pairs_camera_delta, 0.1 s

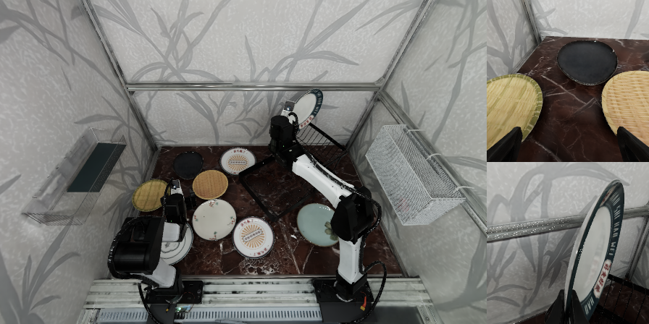R 180 -177 826, 36 -68 64, 93 30 -20, 5. L -291 144 937, -25 -44 86, 97 -15 21, 95. Camera 897, 0 -64 -77

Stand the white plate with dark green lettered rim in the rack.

R: position x=-5 y=-15 z=-12 rotation rx=+5.0 ry=-2.6 rz=+4.0 grip=-5 | L: position x=+0 y=+0 z=+0
